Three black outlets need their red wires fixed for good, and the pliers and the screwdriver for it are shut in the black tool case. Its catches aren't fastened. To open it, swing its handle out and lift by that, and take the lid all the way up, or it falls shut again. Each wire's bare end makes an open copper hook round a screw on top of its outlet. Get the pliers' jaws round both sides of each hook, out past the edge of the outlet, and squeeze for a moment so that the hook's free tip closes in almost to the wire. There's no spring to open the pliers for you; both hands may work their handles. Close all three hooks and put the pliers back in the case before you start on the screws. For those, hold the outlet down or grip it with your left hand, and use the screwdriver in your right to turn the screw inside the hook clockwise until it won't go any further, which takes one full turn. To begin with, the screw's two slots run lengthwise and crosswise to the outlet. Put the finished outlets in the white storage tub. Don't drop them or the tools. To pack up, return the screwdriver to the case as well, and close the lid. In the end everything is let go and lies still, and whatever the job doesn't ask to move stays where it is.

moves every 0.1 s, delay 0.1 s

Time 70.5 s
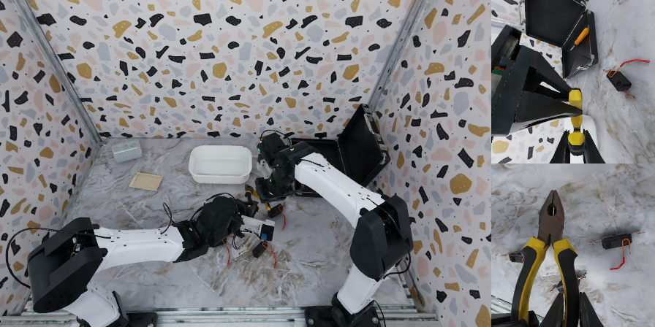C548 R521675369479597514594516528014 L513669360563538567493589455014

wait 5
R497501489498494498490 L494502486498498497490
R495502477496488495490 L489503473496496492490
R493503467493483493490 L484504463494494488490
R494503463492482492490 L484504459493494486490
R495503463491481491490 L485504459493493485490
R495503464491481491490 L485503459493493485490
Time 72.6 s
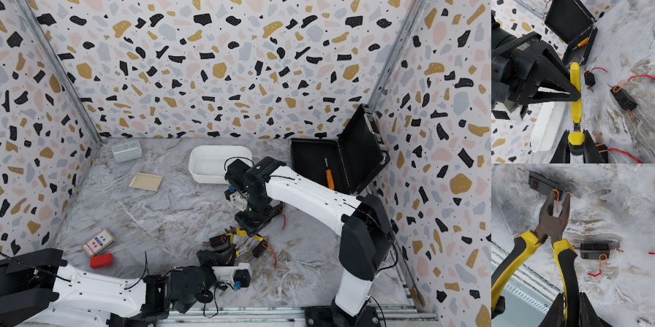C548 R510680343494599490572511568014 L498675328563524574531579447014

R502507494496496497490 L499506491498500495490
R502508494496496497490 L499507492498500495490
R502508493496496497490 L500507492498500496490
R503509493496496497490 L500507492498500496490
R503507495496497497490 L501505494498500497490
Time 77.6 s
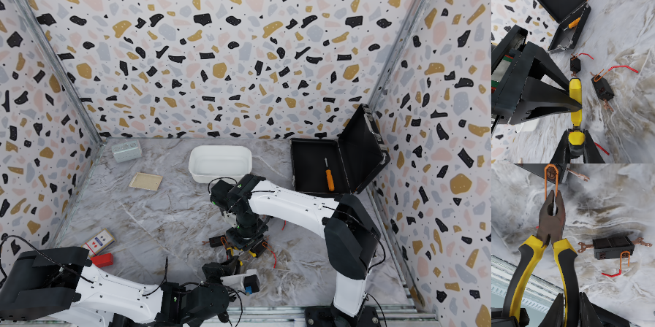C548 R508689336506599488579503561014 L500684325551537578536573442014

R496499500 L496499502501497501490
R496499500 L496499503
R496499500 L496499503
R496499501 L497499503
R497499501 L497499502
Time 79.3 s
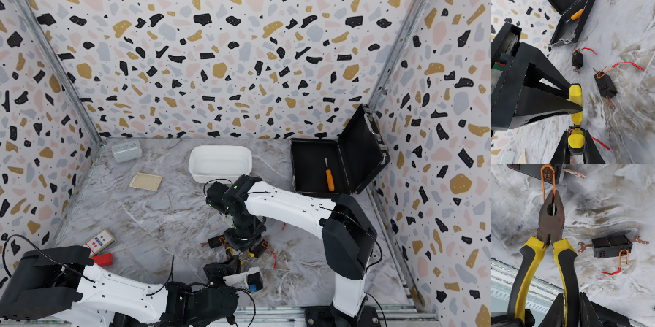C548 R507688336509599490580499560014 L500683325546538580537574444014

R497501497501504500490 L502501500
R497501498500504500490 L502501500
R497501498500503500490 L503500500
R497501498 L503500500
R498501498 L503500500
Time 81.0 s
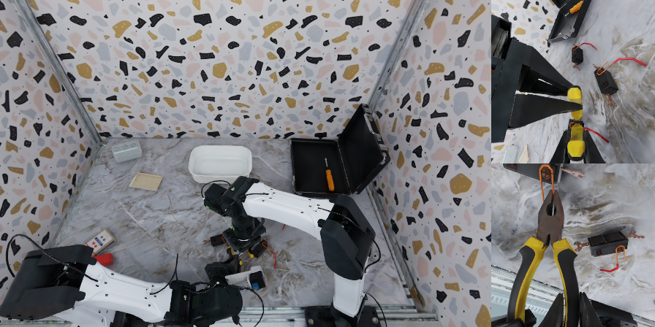C548 R508688336513599493583493555014 L500684326540541582536575444014

R492500495 L506497500
R492500495 L506497500
R492500495 L507497500
R492500495498499503490 L507496500
R492500495498499503490 L507496500500501497490
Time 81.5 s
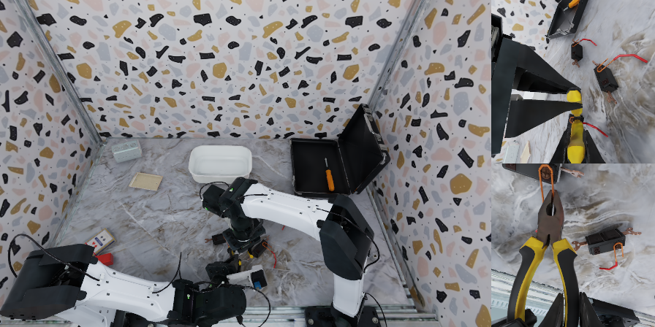C548 R508688336514599494585491552014 L500685326539543582535575444014

R492500495498499503490 L507496500500501497490
R492500495498499503490 L507496500500501497490
R492500495498499503490 L507496500500501497490
R492500495498499503490 L507496500500501497490
R492500495498499503490 L507496500500501497490
R492500495498499503490 L507496500500501497490
R492500495498498503490 L507496500500501497490
R492500495498498503490 L507496500500501497490
R492500495498498503490 L507496500500501497490
R491499494499500502490 L508496501499500498490
R490499493500501501490 L510496502498498499490
R490499493500503500490 L510496502498497500490
R488499492500503500490 L510496502498497500490
R487500491 L509496501
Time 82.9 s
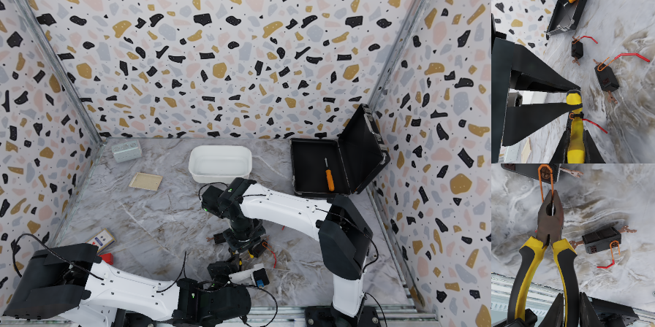C548 R509688336518598496586487550014 L500685326534545582535575444014

R486500491498501503490 L509496501
R486500491498500504490 L510495500499502498490
R486500491497500505490 L510495500499502497490
R486500491497500505490 L510495500500502497490
R486500491497499505490 L510495500500502497490
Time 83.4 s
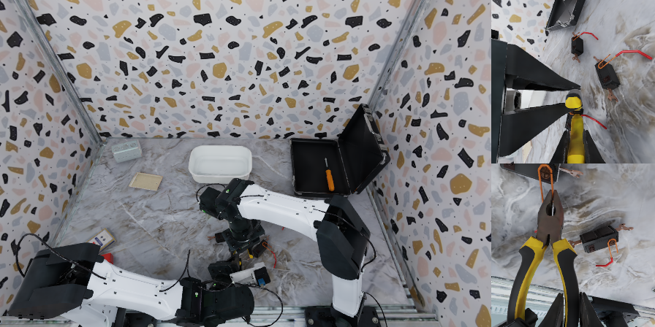C548 R509688336519598497586485548014 L500685327533546583535575444014

R486500491497499505490 L510495500500502497490
R487500492497499505490 L511494500500502497490
R487500492497498505490 L511494500500502497490
R487500492497498505490 L511494500500502497490
R487500492497498505490 L511494500500502496490
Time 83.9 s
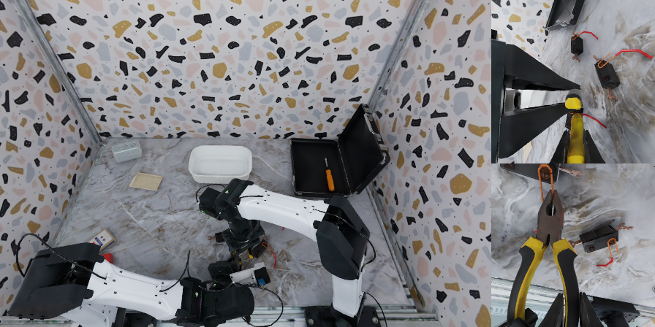C548 R509688336519598497587484547014 L500685327532546583535575444014

R486500492497498505490 L511494500500502496490
R486500492497498505490 L511494500500502496490
R486500492497498506490 L511494500500502496490
R486500492496498506490 L511494500500502496490
R488501493495495508490 L508494498501505494490
R490501495493492510490 L506494497503508492490
R491502497492489512490 L503494495504511490490
R493501498490486514490 L502493493505513488490
R495499498490483514490 L502490492505513487490
R496497499490482515490 L504487492505512487490
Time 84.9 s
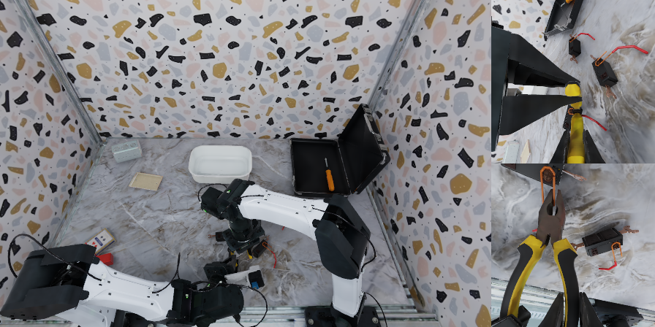C548 R509690337516599494586489549014 L497687326541543581533576443014

R496497499491482514490 L505486491505511487490
R496497499492482514490 L505486491505511487490
R496493499493483514490 L504482492505510487490
R496490499493484514490 L505478492505510488490
R496486500493483514490 L505474491505511487490
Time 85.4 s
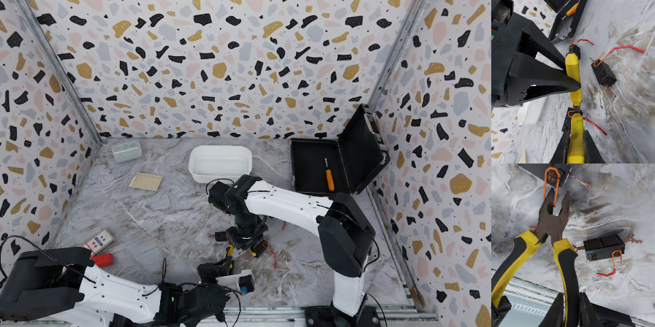C548 R509691338510599489582498557014 L495688326549538579532576444014

R497484501493482515490 L504471490505512486490
R497484502493482515490 L504471490506513484490
R498484503493481515490 L504471490506514483490
R499485502495482513490 L506473490505511484490
R500486501496483512490 L507475491504509485490
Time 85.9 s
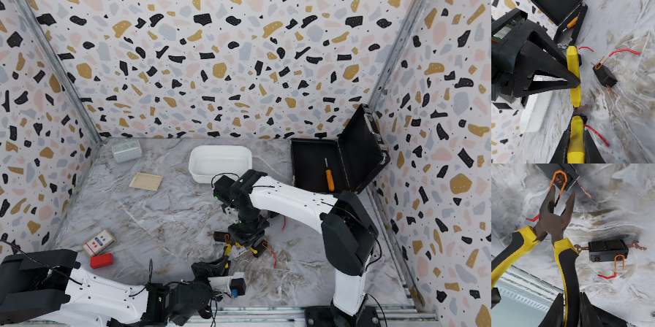C548 R509689339503599484578508563014 L493685325558532575530577444014

R501488500497485510490 L507479491502507487490
R501488500497486509490 L506479492502505487490
R501488500497487509490 L506480492502505488490
R501488500498487508490 L506480492502505488490
R501489500498488507490 L506481493501504488490
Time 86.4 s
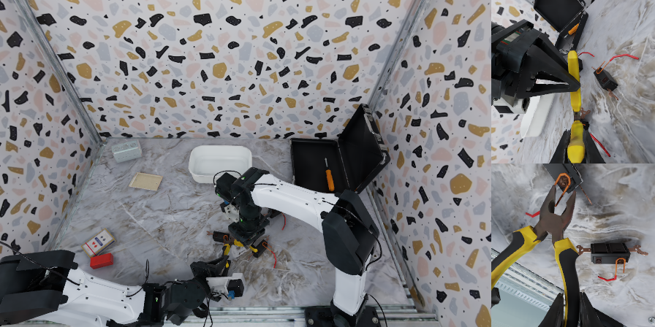C548 R508689339501598482575511565014 L493684325560530574530577444014

R502490500499489506490 L506483494501503490490
R502493501500491504490 L504488496500502492490
R501496502501492503490 L503492498499500493490
R500498502502493502490 L501495500499500495490
R499500503503495501490 L500498501499499496490
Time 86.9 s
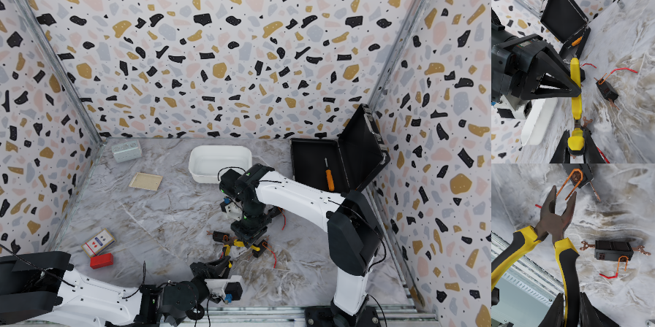C548 R509686338497598478570518569014 L494680323566524572533576444014

R499501503503497500490 L499500502498498498490
R499502504503498500490 L499500503498498498490
R500502504503499499490 L499501503498498499490
R500502503503499499490 L499501502
R500502503503499499490 L500501502
R500502504503499499490 L500501502
R500502504
R501502504
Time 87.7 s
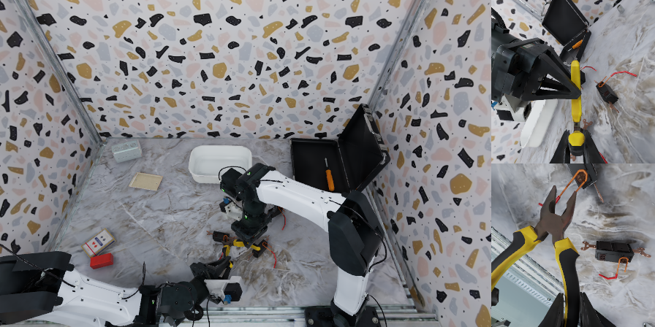C548 R508686338496598478568518571014 L495680322566523571534576444014

R500501503
R501501503
R501501502
R499500499500507498490 L495500500498505500490
R496499496499512498490 L490498500497511500490
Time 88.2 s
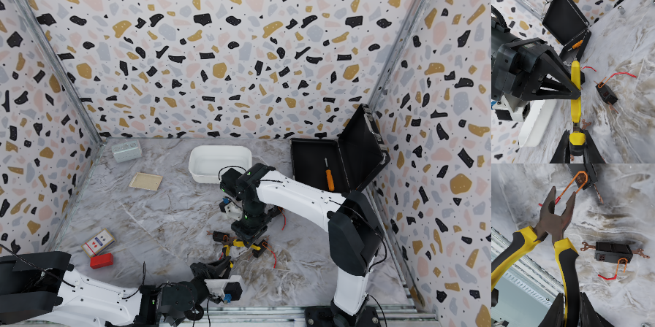C548 R508686338496598479568518571014 L495680323566524571535574443014

R493498494497518498490 L484497501497516500490
R491498492497520498490 L483498499497519500490
R492498491496521497490 L485498499497520500490
R494498489494521496490 L487498497498521500490
R494498487493522495490 L488499497498522501490
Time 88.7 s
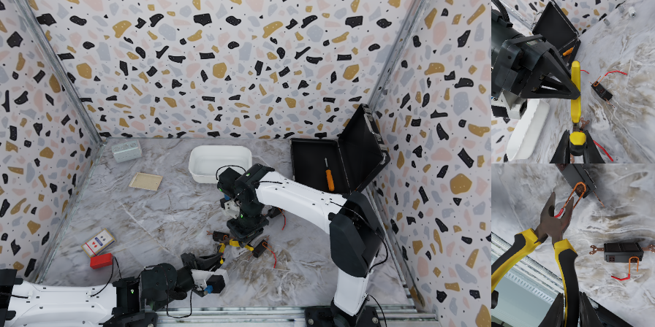C548 R504685337490597479581520555014 L488678325579527555524569431014

R494498486493522495490 L488499496498522501490
R497500487493517495490 L493501494499517501490
R497500487493516495490 L494501494499517501490
R497499487493516496490 L494500495500516501490
R495499488494516496490 L493499496500516501490
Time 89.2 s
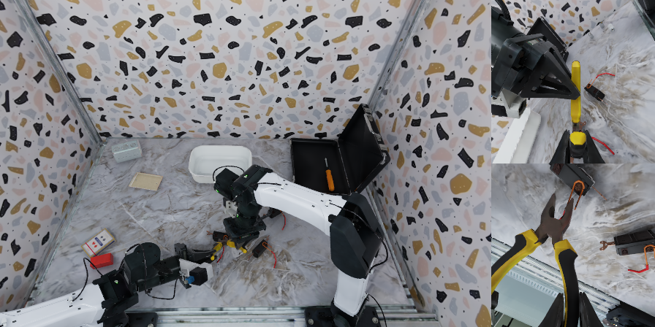C548 R502684335488597477590520538014 L483677326589527538512564424014

R497499490494512496490 L496499494501512501490
R497499490494512497490 L497499495501512501490
R497498491494513497490 L496498497501512501490
R495498491494514497490 L494498498501514501490
R496498492494514497490 L495495499502513501490
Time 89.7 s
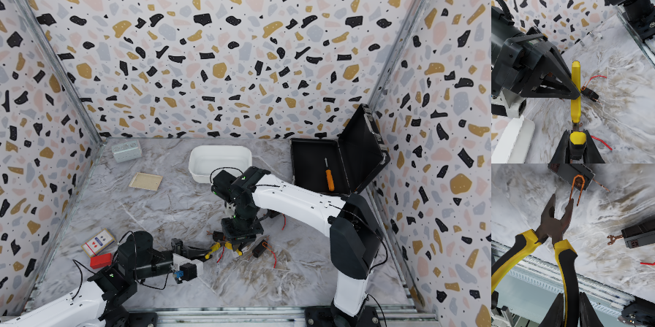C548 R500683333486596476594520527014 L480676327592527527505562421014

R498499492495511497490 L498496497503510501490
R499500493495508497490 L500497496503508501490
R500501493496506497490 L500500495503506501490
R500501493496505498490 L500500496503505501490
R500501494496505498490 L501500496503505501490
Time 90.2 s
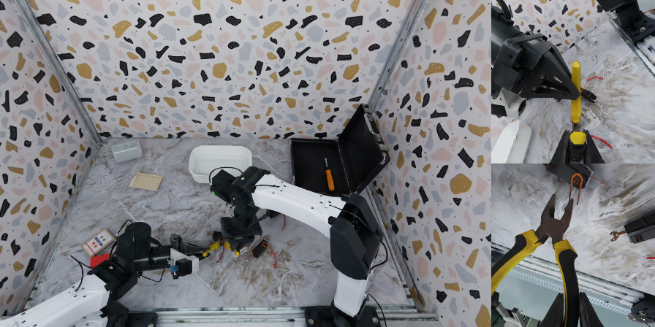C548 R500683333485596475596520521014 L480676327594528522501560420014

R500501495497504498490 L501500496503504501490
R501501496497503498490 L501500497504504501490
R501501497498502499490 L500500497504503501490
R501501498 L500500498504503501490
R501501498 L500500498504502501490
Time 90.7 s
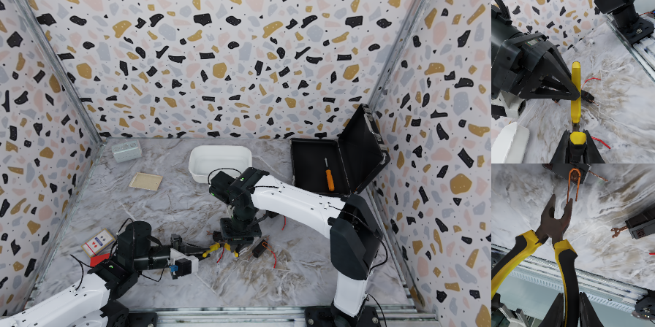C548 R500683332486596475596519518014 L480676327594528520499560420014

R501501498 L501500498504502501490
R502501498 L501500498503502500490
R502501498 L501500498503501500490
R502501499 L500500499503501500490
R502501498 L500500499503501500490
R501501498
R501501498
R500504497501504499490 L498504500506506500490
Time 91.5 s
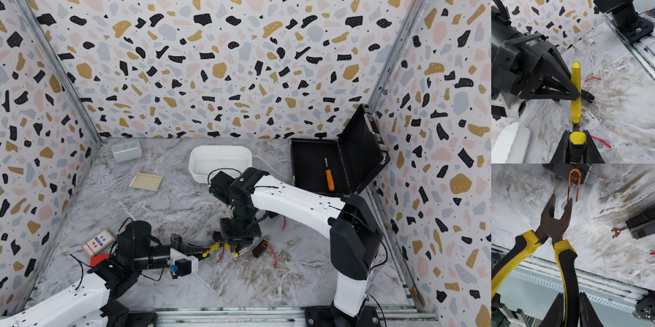C548 R499683332486596475597519518014 L480676327594528520498561421014

R499507496505508499490 L496508501509510499490
R499510496506510499490 L496510500510512498490
R500509496506509499490 L498507499511512497490
R500505497505506499490 L499505498508508498490
R500505498504503499490 L499504498506505498490
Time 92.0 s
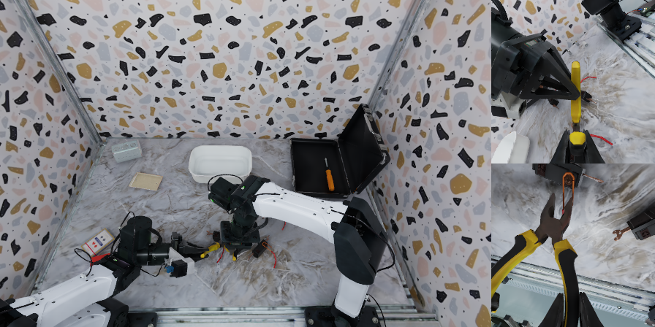C548 R499686331484597482598518509014 L478680328596527511490566425014

R501506499503502499490 L499505498505504498490
R501505499 L499505498504503498490
R501506499 L499506498504503498490
R502507499 L500506498503502498490
R502506499 L500505498503502498490
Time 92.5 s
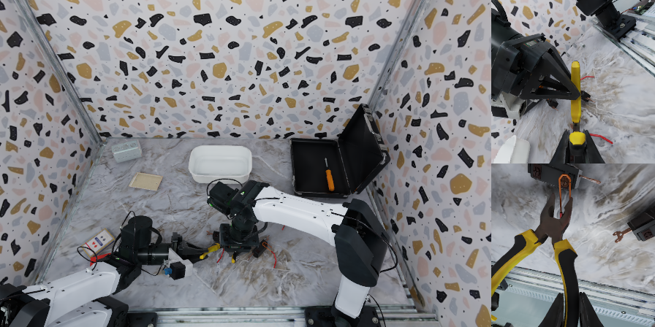C548 R499688331484597484598517507014 L478682328596526509489568427014

R502503499 L500502498502502498490
L500500498502501498490
L500499497
L500499497
L500499498
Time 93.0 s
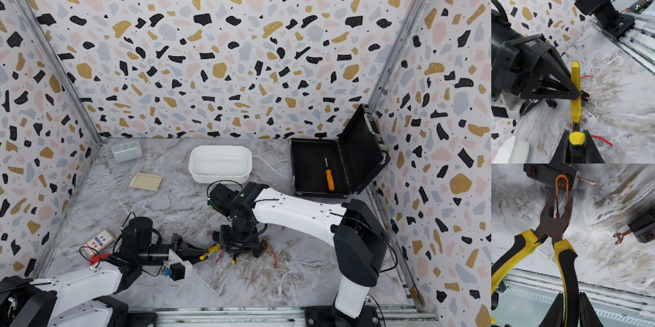C548 R499689331484598485598517507014 L478683328596525509489568428014

hold
hold
hold
hold
hold
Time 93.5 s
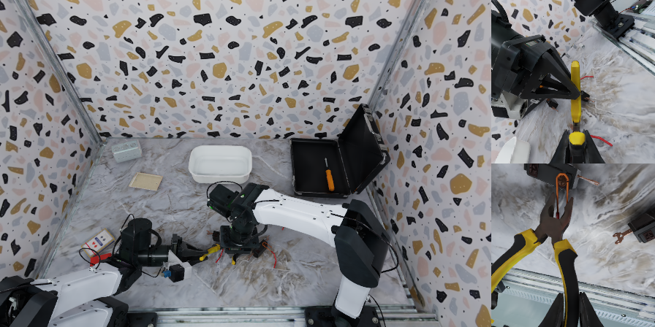C548 R499689330484598485598517508014 L478683327597524509489569429014

R499500499500501499490 L502498499500499502490
R498499499500503497490 L504498499500497503490
R496498499499506495490 L505497499501494506490
R494498500499508493490 L506498499501492507490
R491499501499509492490 L506499501501491509490
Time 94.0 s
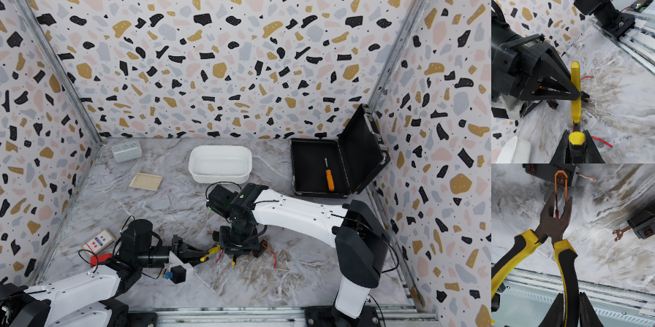C548 R499688329487598486599514506014 L479682326596526512489570429014

R489502502498510492490 L505502502500490510490
R488503502498510492490 L505503503499490510490
R488501503498510493490 L504503504500489510490
R489502503499508494490 L503503505500491509490
R490502504499506496490 L501503505499492508490
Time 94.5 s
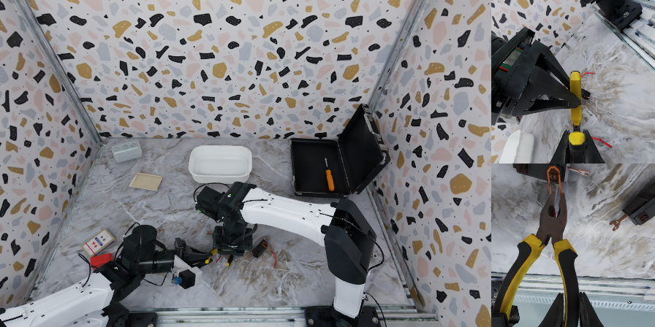C548 R497687328495599485600504496014 L482681325592533520490570430014

R492502504500504498490 L500503506499494506490
R493502504 L498503506499495505490
R493503504 L498503505499495504490
R493503504 L498503505499495504490
R494503503 L498503505499495504490
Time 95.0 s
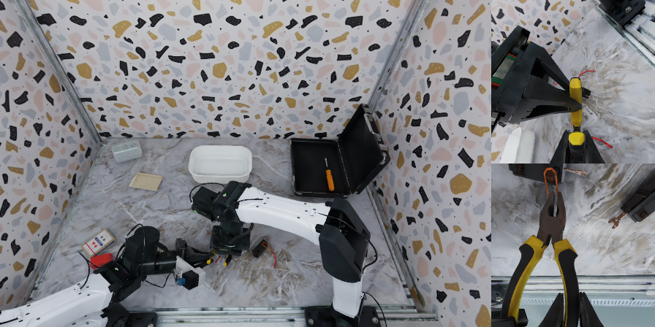C548 R496687328497599485600502494014 L482682325591535522489570430014

R495502502 L498502504499496504490
R497501502 L498501504499497503490
R497501502 L498501503499498502490
R498501501 L498502503
L499502502
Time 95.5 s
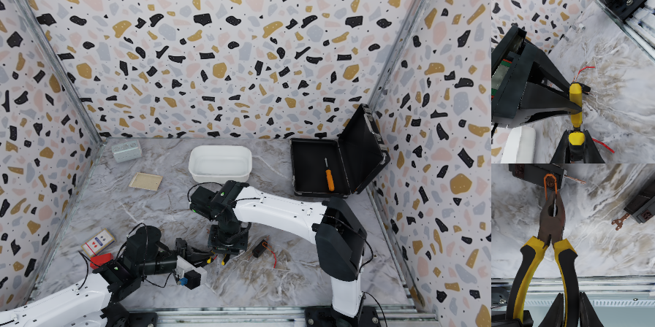C548 R495687329497599485600502492014 L482682326590538523488570430014

L499501502
L499501502
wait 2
R501501501500498502490 L498501501498501498490
R503501501500497503490 L497501501498503497490
R503498500500496504490 L497497500498503496490
R504494499501496503490 L498492499499503496490
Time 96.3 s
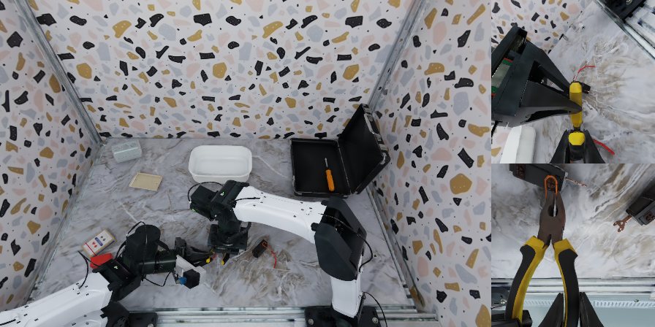C548 R495688329495599484600503493014 L481682326590538522488570430014

R504490499501497502490 L500490498499502497490
R504488499501497502490 L500488498499502497490
R506488500502496503490 L499488499499503495490
R508489500503494505490 L498489500499505493490
R508492500503493506490 L495491500499508492490
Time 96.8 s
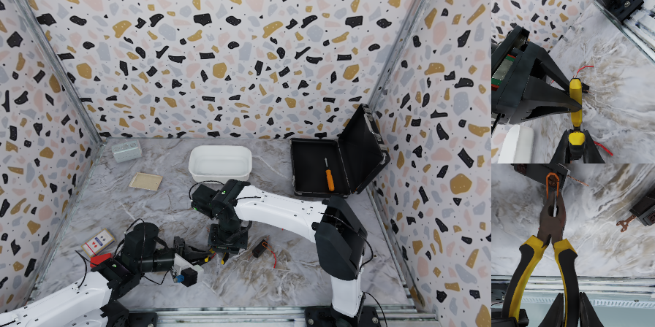C548 R494687329493598483600506495014 L480681326591537520488569429014

R507494499503493507490 L494493499499509491490
R505496498503494506490 L493494499500509492490
R504497498502494506490 L493494498500508492490
R504496498503495506490 L492495497499508492490
R504497498502494506490 L492495497499509492490
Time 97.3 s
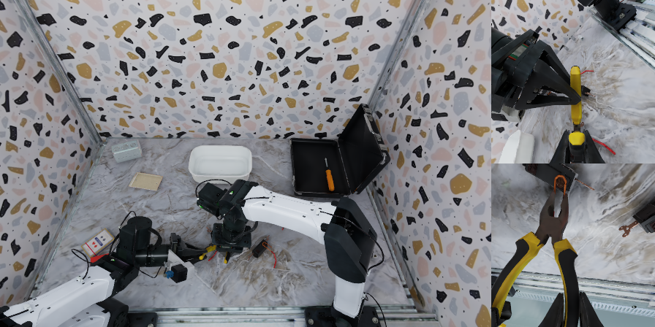C548 R495687330487598484599513500014 L477681327594530512487569429014

R504497498502495505490 L494495497499508493490
R504496498502496503490 L497495497499506495490
R504495497502497502490 L500494496499504496490
R505495498502498502490 L501494496499503496490
R505495498502498501490 L501494496499503496490
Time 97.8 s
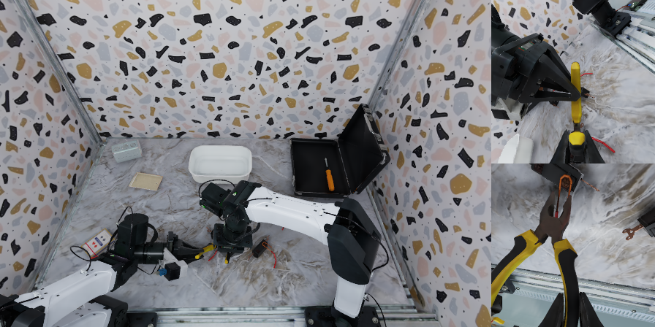C548 R495687330485598484599516503014 L475681328596527508486570429014

R504496498 L501494496499503497490
R502498499 L500496497499502497490
L500498498
L500499498
L500499498
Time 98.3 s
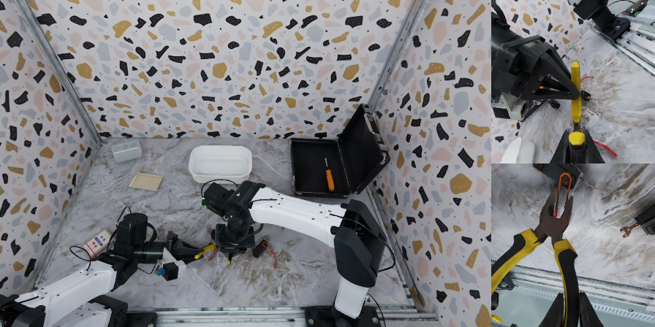C548 R496686329484598485598517504014 L475680327597525506487570430014

hold
hold
hold
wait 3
R497504498502501500490 L497503497501502499490
R495507497504502499490 L495507496503503499490
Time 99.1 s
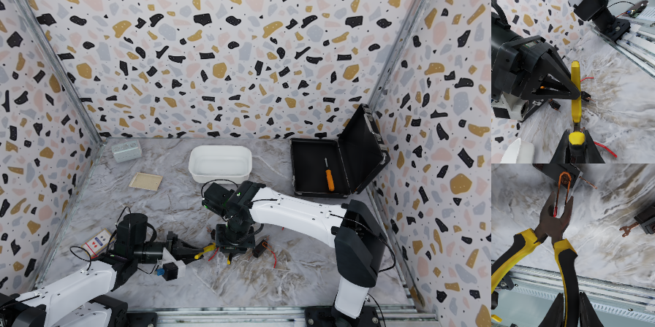C548 R496686329484598485598517504014 L475680327597524506487570430014

R495507497504503499490 L495506497503503499490
R496507499504503499490 L496506499504503499490
R497508501504502499490 L497506500504502500490
R498506501503501500490 L498505500503502500490
R498507501 L498506500
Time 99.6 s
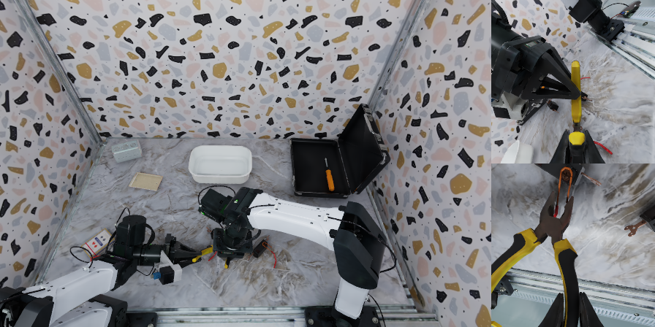C548 R495689328484598488599516502014 L473683326597523504486572432014

R499508501503501499490 L498506500
R499509501 L499507499
R500509501 L499508499
R500507501 L499506500
R500505502 L500504500
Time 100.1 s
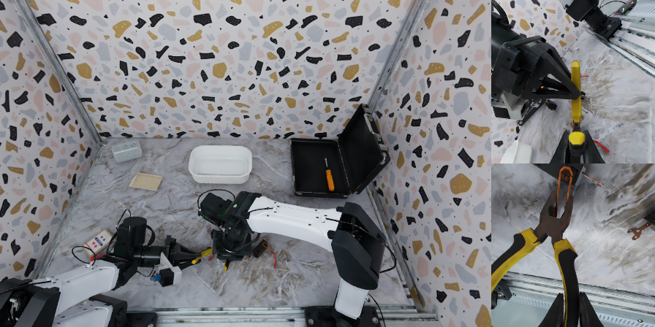C548 R494691327484598490599516502014 L473685326597523503485573433014

R500503502
R500503501
R500503501
R500503501
R500503501
